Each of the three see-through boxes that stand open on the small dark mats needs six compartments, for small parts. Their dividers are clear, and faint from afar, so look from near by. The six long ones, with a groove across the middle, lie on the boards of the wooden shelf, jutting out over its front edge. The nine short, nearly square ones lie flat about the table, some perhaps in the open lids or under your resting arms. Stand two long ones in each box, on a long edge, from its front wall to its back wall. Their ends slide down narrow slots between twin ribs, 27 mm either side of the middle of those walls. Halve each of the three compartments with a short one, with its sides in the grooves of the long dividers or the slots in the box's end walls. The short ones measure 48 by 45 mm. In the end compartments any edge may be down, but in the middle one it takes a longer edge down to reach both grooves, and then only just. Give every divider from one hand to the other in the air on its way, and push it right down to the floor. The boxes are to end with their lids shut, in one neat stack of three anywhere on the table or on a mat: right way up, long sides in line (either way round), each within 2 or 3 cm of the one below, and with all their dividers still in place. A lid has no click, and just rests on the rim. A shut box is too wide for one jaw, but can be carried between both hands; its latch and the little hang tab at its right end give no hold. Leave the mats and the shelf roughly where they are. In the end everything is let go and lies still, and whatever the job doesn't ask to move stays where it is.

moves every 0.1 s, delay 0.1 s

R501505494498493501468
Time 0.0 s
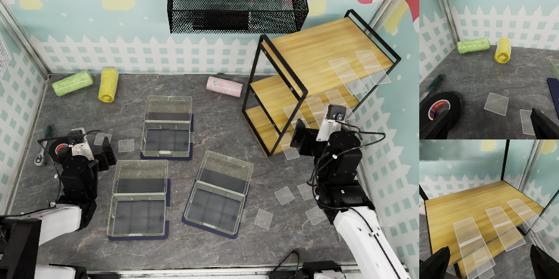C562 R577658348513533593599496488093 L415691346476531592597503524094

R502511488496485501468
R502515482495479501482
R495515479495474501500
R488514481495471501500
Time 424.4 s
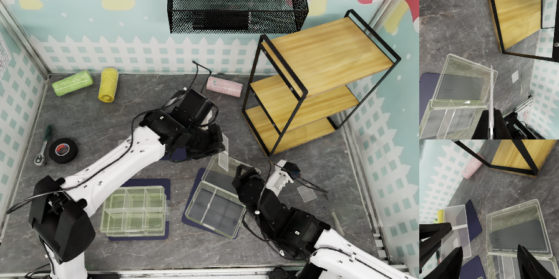C562 R533678317487558580562568461063 L515675334559579517579439504006

R537519494484509494500 L497503481502500509494
R538522493483509493500 L494504478503499512494
R534520493484508494500 L492503479503499512494
R535521493483508493500 L492505475503499513494
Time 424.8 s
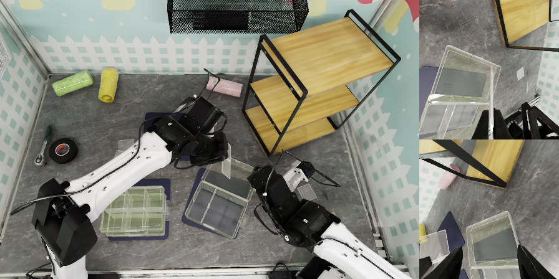C562 R546682318500569572560558444063 L517678329554583516584445501006

R536521492482507493500 L491507474504498515494
R532519493484506493500 L490506478504497514494
R534519493483506492500 L490507475504497515494
R536520493482506492500 L488509474504497516494
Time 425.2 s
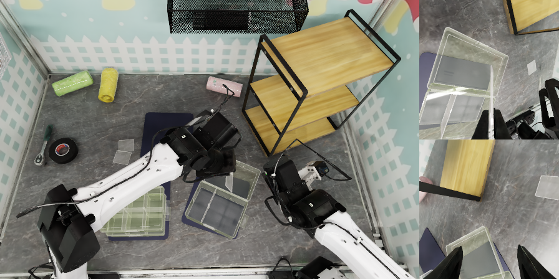C562 R557687319512579560555545430063 L519680320545588516589455498006

R532517493484505493500 L487508478504497515494
R534518492484506493500 L488510477504497516494
R535518492483506492500 L488512476504497517494
R531517493484505493500 L488511481504496515494
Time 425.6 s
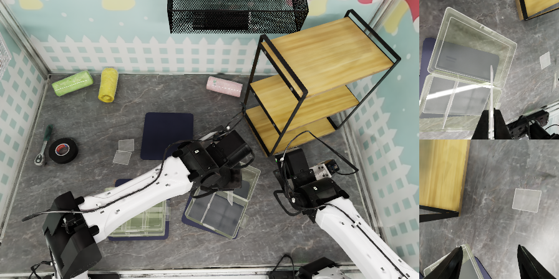C562 R568692319523586546550531419063 L520683312534592518594466496006

R533517493483506493500 L490515480504497516494
R532516493484506493500 L491517483504496515494
R531515493484506494500 L491517484504496515494
R525517492487504494500 L490516487504496513494
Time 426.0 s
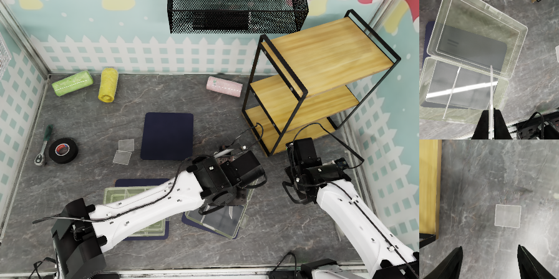C562 R578697320532590531542516411063 L521687304524595519597477495006

R518516491490502495500 L489513490504497510494
R513516492492500496500 L489511494503497508494
R511515493493500496500 L488511496503497508494
R510515492494500496500 L487513497502497508494
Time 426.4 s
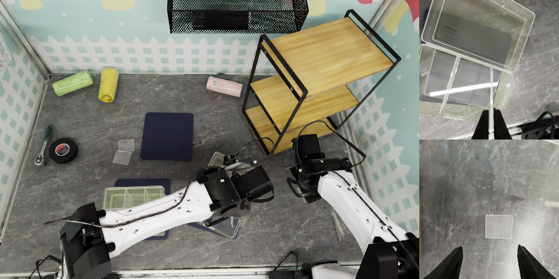C562 R584701320535591522539508408063 L522689300519596521598482495006

R509514491494500496500 L487514496502497509494
R510514490494501496500 L487515495502498509494
R510515489494501496500 L486514495502498509494
R510516488493501496500 L486514495502498508494
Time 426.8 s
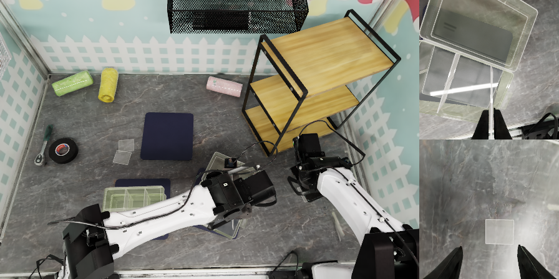C562 R585704321535591521538506408063 L523691298517596522599484495006

R509513488494500496500 L485513497502498508494
R507510488494500496500 L485511499502498507494
R506508487495500496500 L486509501502498507494
R506507487495500496500 L487508502502498506494
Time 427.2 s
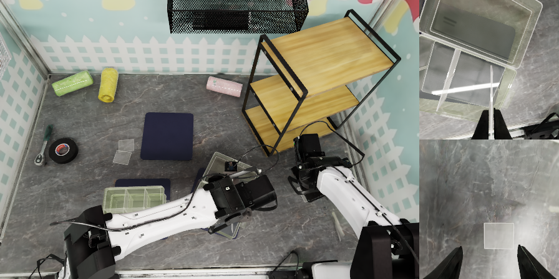C562 R586705321535591520537506407063 L522692297515596522599485495006

R506507487495500496500 L487508502502498506494
R505507487495500496500 L487508502502498506494
R504506488495499497500 L488507501501499505494
R503503492496499498500 L492504500501499504494
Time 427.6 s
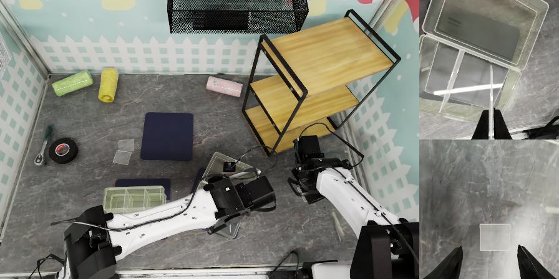C562 R587706320537591518537503407063 L521693297513597523599488496006

R502502495497500498500 L495501500
R501501497 L497500500
R500501498
hold
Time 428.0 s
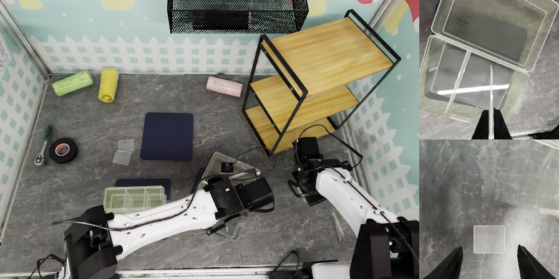C562 R588707318539591516538500407063 L519694298510597524600491497006

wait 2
R499510500501500501500 L501501501501500498494
R498518500 L501502503502500497494
R498524499500499500500 L501501505503500496494
R498517503 L504496506503500495494
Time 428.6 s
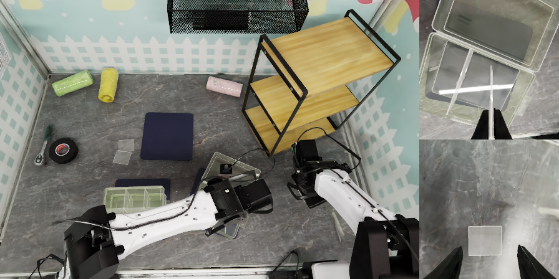C562 R588710316540591513538497407063 L518697297508597523600493497006

R497512507504499501500 L507492506503501494494
R497509509504499501500 L507491505503501494494
R497510506503499501500 L506492504503501495494
R497511505 L505494504502501495494
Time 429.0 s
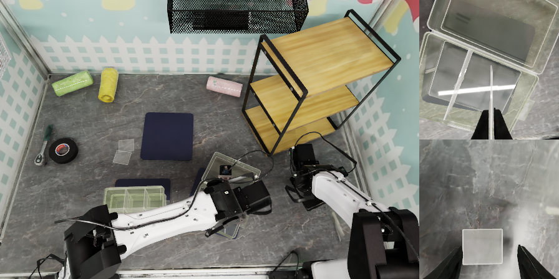C562 R588715316540591514538497407063 L518699297509597524600492497007

R497510505 L505494504502501495494
R497508505 L505494504502501495494
R497505505 L505496503502501495494
R497504503 L506496503502501495494
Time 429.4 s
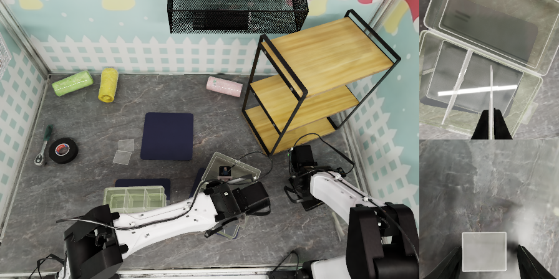C562 R588717317540591515538498407063 L518700297509597524600492497007

R497504501 L505496503502501495494
R497504500 L506493503502501495494
R497504500 L506491503502501496494
R497504500 L506489504502501496494
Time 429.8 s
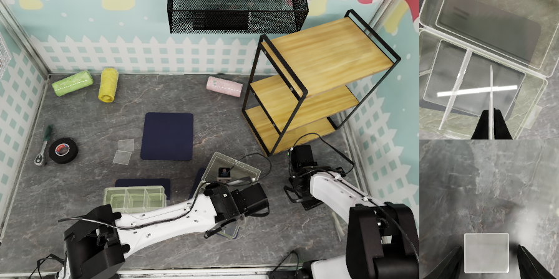C562 R588717318540590516538499407063 L518702297509597524600491497007

R497504499 L505489504502501496494
R497504499 L505489504502500496494
R497504499 L505489503502501496494
R497504499 L505490503502501496494
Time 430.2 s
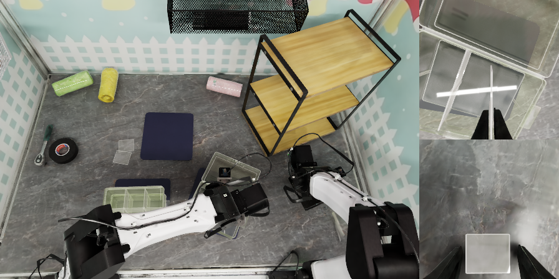C562 R588717318540590516538500407063 L518702298510596525599490497007

R497504498 L504490502501501497494
R497504498 L502493502
R497504498 L501497501
R497504498
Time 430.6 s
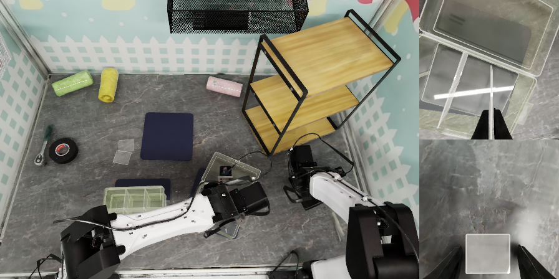C562 R588717318541590516538500407063 L519700298513596526599488496007

R497504498
R497504498
R497504498
R497504498
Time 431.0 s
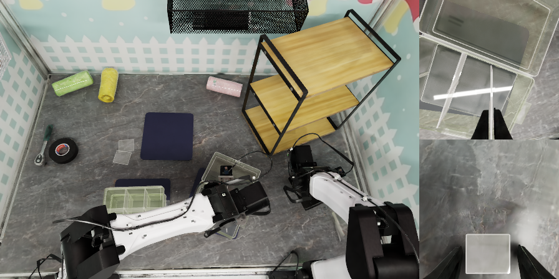C562 R588717318541590516538500407063 L520699298513596526599488495007

R497504498
R497504498
R497504498
R497504498
R497504498
R497504498
R497504498499499502480 L500501500501507502494
R497504498499499502480 L499501500502514504494
R498503497499500502489 L499501500503520505494
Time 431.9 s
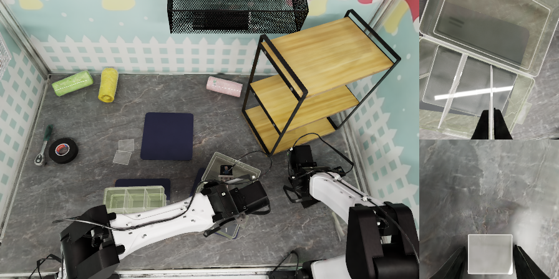C562 R588717319540590518538501408047 L519699298513596526599489491006

R498503496 L499502500504523506494
R498503496 L500502500504525507494
R498504496 L500503500504526507494
R498504496 L500503500503519505494
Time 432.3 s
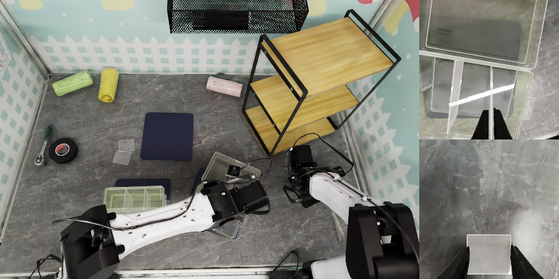C562 R588717319540590518538501408047 L519699299513596526596495472006

R498503496 L500503500502512503494
R498503496 L500503500501506502494
R498504496 L500503500501503501494
R498503496 L500503500
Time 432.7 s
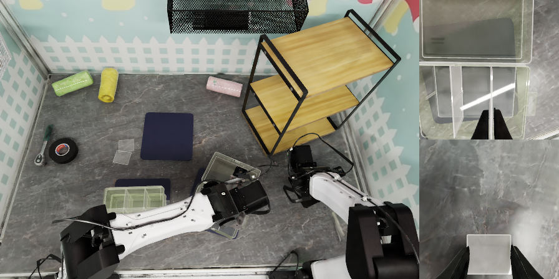C562 R588717319540590518538501408047 L519699299513596526592499460006

R498503496 L500503500
R498504496 L500503500
R498503496 L500503500
R498503496 L500503500
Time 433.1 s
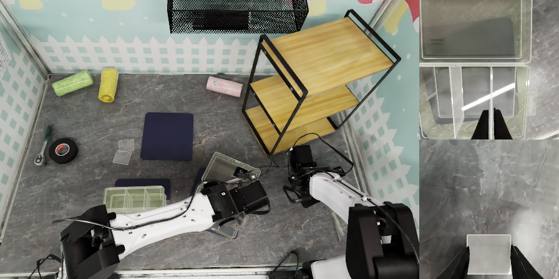C562 R588717319540590518538501408047 L519699299513596526591499459007

R498504496 L500502500
R498504496
R498503496
R498503496
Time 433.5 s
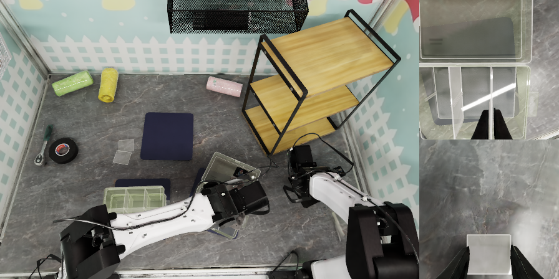C562 R588717319540590518538501408047 L519700299513596526591499459007

R498492496 L499506499499500501494
R498483496 L498510499499500502494
R498476496 L498513499499500503494
R499476499 L498511499499500503494
R500472504 L498510499499500503494
R501471506 L498511499498500503494
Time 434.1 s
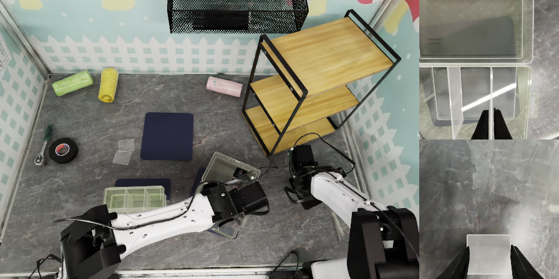C562 R587715316539591514539498408047 L519701299513596526591499459007

R502470507503500499500 L498511499498500504494
R502471507503500499500 L498511499498500504494
R502474507503500499500 L498511499498500503494
R502475506503500499500 L498507499
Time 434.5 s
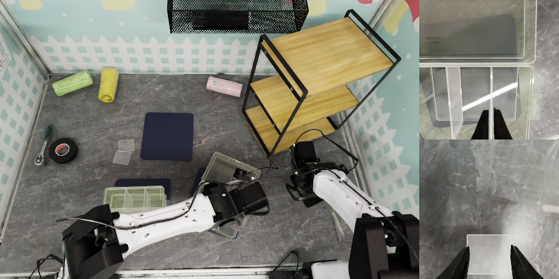C562 R587711317538591513539497408047 L519702299512596526591500459007

R502474506504500499500 L499502499
R503473507505500499500
R503476507505500499500
R502479507505501499500
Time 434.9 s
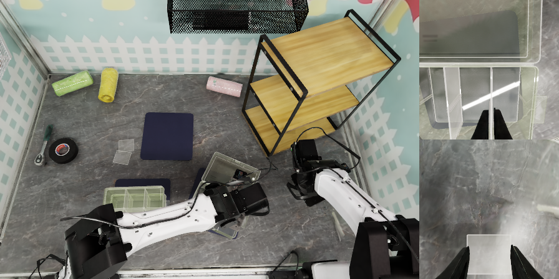C562 R587708316538591513539497408047 L519703299511596525591500459007

R502482507504501499500
R503482508505501499500
R502483509505501499500
R502483509505501499500
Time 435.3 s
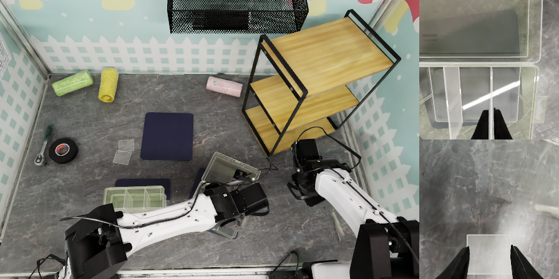C562 R587708316538592513539496408047 L519703298511596525591500459007

R502485508505501499500
R503490504503501499500
R503496500
R502499499
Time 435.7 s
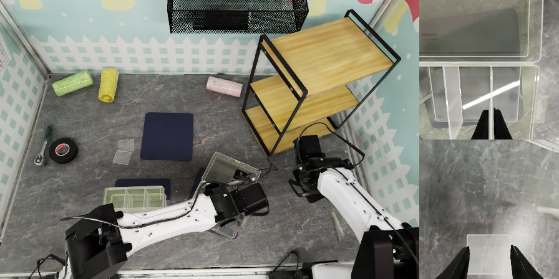C562 R587704318538591516539500408047 L519704298511596525591500459007

hold
hold
R502500501
hold
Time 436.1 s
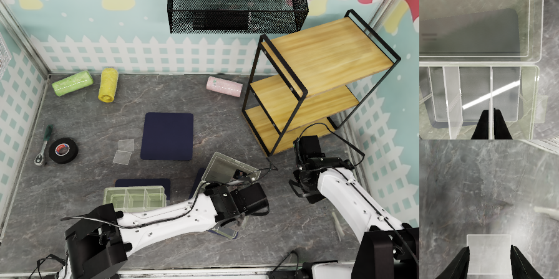C562 R587704317539591516539499408047 L519704298511596525591500459007

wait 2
L501504500
L501508500
L501511499
L501512499501500499494
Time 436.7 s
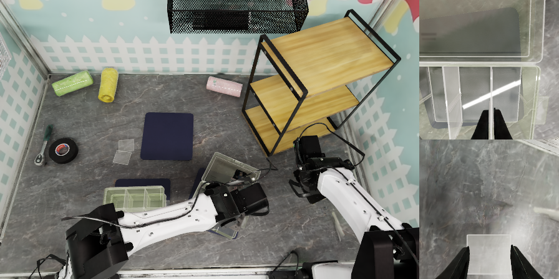C562 R587704317539591516539499408047 L519704298510596524591501459007

L501513499
L501513499
L501513499
L501511499
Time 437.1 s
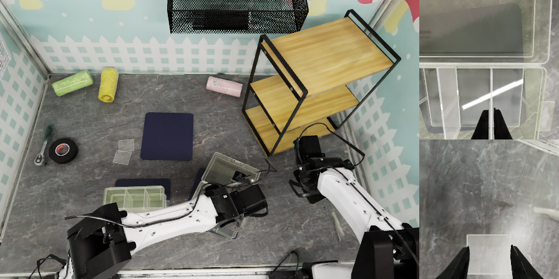C562 R587704318539591516539499408047 L519707298510596524591501459007

L502509499
L502506499
L501505499
L501504499
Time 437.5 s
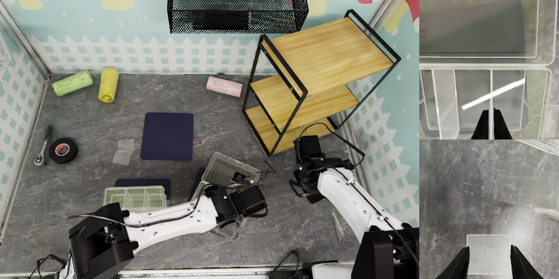C562 R587704318539591516539499408047 L519708298510596524591501459007

L501504499
L501503499
L500503499
L499503498
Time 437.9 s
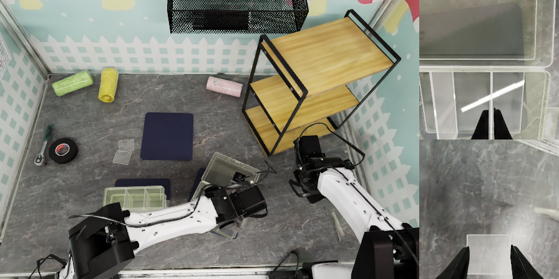C562 R587704318539591516539500408047 L519709299511596525591500459007

L499502498
L499502498
L499502498
L499502498
L499502498
L499502498
L499502498
L499501499500500500534
L500500500500500500534
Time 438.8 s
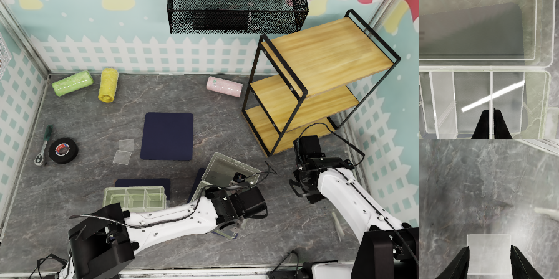C562 R587704318539591516539499408047 L519709299511596526591501459011

R496485500501497498500 L500499500500500500524
R493470501503494495500 L504495501
R494469500503495495500 L504495502
R490474499506491490500 L504484501
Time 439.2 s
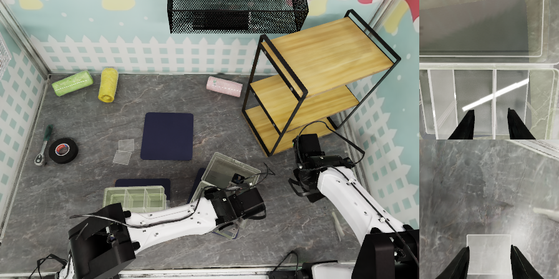C562 R586700319540590518541500409047 L518710298510596526591501459039

R488485496506488486500 L504473502
R486492495507486484500 L502459505500502496500
R488495495508486483500 L499449509500505493500
R493494498508489485500 L495449509500506493500
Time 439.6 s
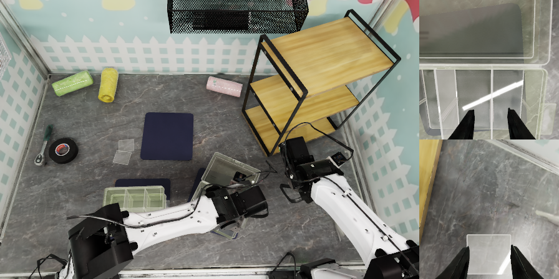C562 R581695319546584530553501415047 L519706298511596525591501458039

R490492501509488485500 L491449517500511488500
R487490502510486483500 L490453521500516483500
R479489502511483482500 L487458524499520480500
R475488502511482482500 L487461525499522479500
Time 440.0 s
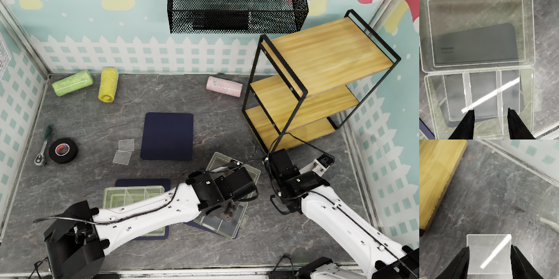C562 R574694319552572546567499426047 L513695305523595521587489451039

R472486503512482482500 L494462524500524477500
R471486503512482482500 L497461522501526475500
R470486502512481482500 L497460520501527475500
R470488502511481482500 L496458519501527474500
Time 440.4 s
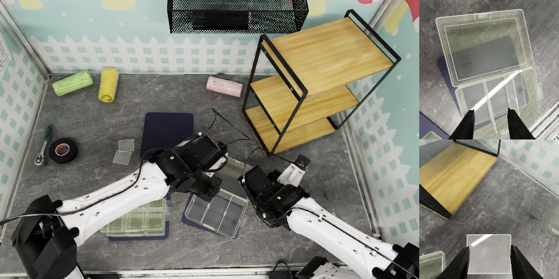C562 R563691319550560563580496440047 L507690313540591513576475440039

R470488502511482481500 L496456518502528474500
R469488503511482481500 L496453518503528473500
R468488503511481481500 L496451518503528472500
R467488502511481481500 L495455518502528473500
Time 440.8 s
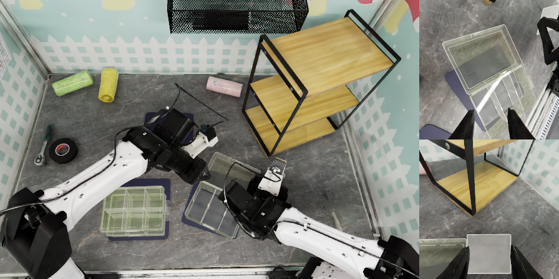C562 R552688320543546578590488458047 L502682321559580502557460428039

R466487503511481482500 L493462515500528475500
R464487503511481482500 L491465512499528475500
R463486503512480482500 L499475502498525477500
R461485503512480483500 L508484493498523479500
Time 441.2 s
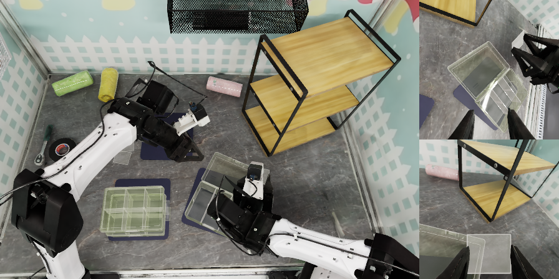C562 R539685320529530591594474479047 L498674332575565486528450418039

R460483504512480483500 L510489486498517484500
R457480504512480485500 L509487488500511488500
R456479504513479486500 L506483492501507490500
R456478503513478487500 L506482495502505492500
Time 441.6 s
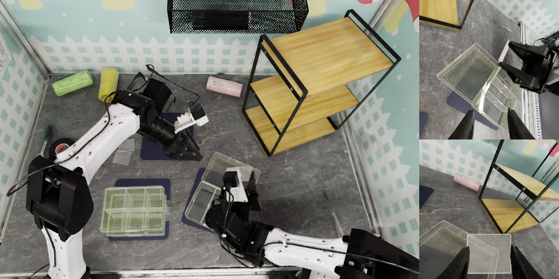C562 R529684321516519597591459493047 L499675330578558476515446417039

R467480501510483492500 L505483495501504493500
R468479500509483494500 L505484497501503494500
R469480499508483495500 L504487498501502495500
R469486498507483494500 L503492498500501497500
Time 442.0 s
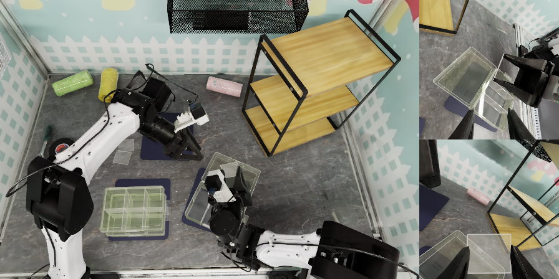C562 R520681322503510599586449502047 L500673329580555475511447416039

R476489497506486495500 L502496498
R478489497506487497500 L501497499
R479490497505488498500
R480491496505488498500
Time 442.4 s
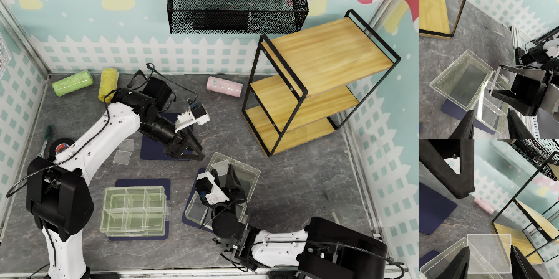C562 R514679322493506600581442509047 L500671329580553474509446416039

R481491496504488498500
R481491496504489499500
R481491496504489499500
R481492497504489499500
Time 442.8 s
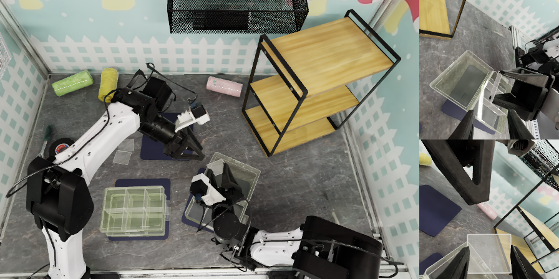C562 R511679322488504599578438512047 L501671329580553474509446416039

R483491497504490500500
R486491497503492501500
R489491497503494502500
R490491497503495503500
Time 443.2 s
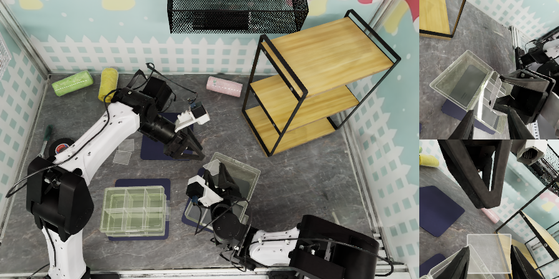C562 R509679322484504599575435515047 L501671329580553474509446416039

R491491497502495504500
R491492497502495504500
R492493497502496503500
R495494498502497503500
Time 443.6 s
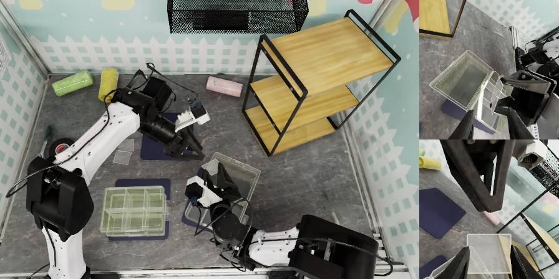C562 R508678322481503598575436516047 L501671329580553474509446417039

R497496499
hold
hold
hold
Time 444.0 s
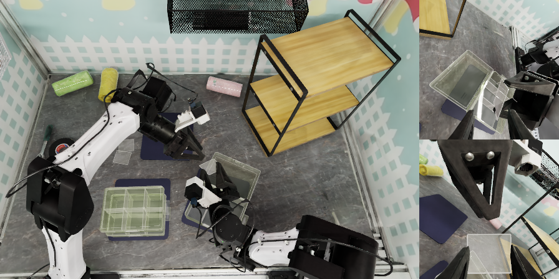C562 R507676321479500598577438517047 L501671329580553474509446417039

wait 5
L501500495507504497500
L503500491513509494500
L504502485518513492500
L506504482520515491500
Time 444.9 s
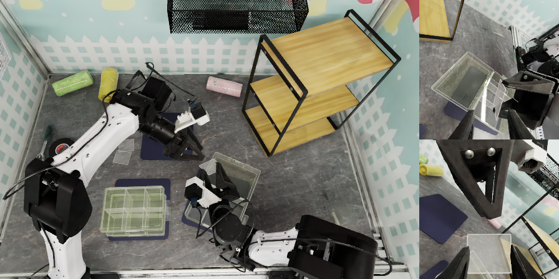C562 R506676321479501598576438517047 L501670328581553475503454411039

L505505486514511493500
L506508491509507494500
L507509495505504496500
L507510494502503497500
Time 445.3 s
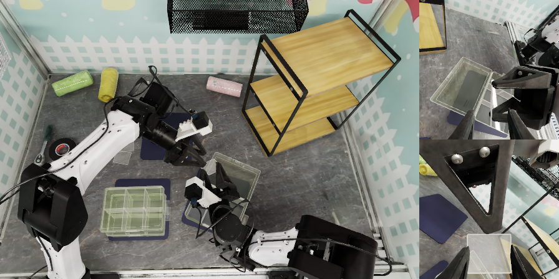C562 R506676321479501598576438517047 L502671325581553475494465407039

L508509493501503498500
L507509493
L506510493
L505510494
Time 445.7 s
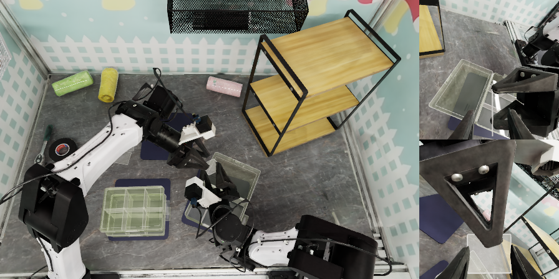C562 R506676321479501598576438517047 L505673324581552474491468406039

L503508495
L501505496
L500504496
L500504495
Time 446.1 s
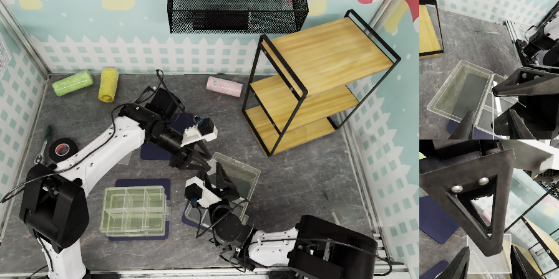C562 R506676321479501598576438517047 L506674323581552474491468406039

L499505495
L500504496
L500502497
hold
